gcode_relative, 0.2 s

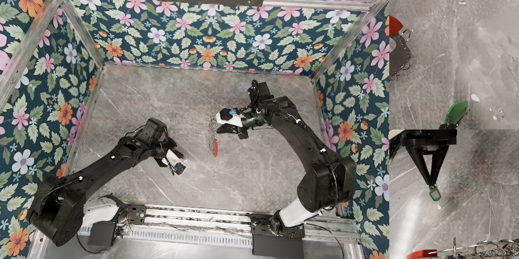R 304 -61 200, -15 80 -58, 98 17 -2, 1. L 228 88 102, 10 -63 -77, -71 49 -50, 2. Camera -2 16 884, 41 2 -91, 7 -100 0

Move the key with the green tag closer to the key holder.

T1 G91 G1 X0.0 Y0.0 Z0.0 A0.0 B0.0 C0.0 S0.0
T2 G91 G1 X-1.2 Y0.4 Z17.1 A-1.9 B-5.6 C3.9 S0.0
